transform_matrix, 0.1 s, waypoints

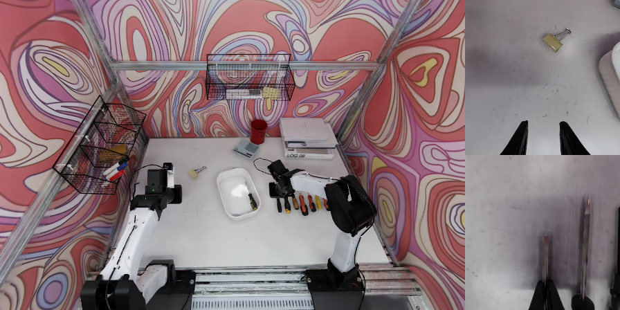R 361 -151 18, 30 -1 -96, -1 -100 1, 4. L 296 296 164, 63 -1 -78, -1 -100 1, 31. Camera -129 68 898, 64 -1 -77, -1 -100 0
right matrix: 0.955 -0.011 0.296 0.361 -0.006 -1.000 -0.015 -0.151 0.296 0.012 -0.955 0.018; gripper: 0.004
left matrix: 0.777 -0.011 0.630 0.296 -0.004 -1.000 -0.012 0.296 0.630 0.007 -0.777 0.164; gripper: 0.031

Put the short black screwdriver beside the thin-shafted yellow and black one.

right matrix: 0.952 -0.012 0.305 0.361 -0.009 -1.000 -0.011 -0.152 0.305 0.008 -0.952 0.020; gripper: 0.017
left matrix: 0.774 -0.007 0.633 0.296 -0.004 -1.000 -0.006 0.296 0.633 0.002 -0.774 0.165; gripper: 0.029
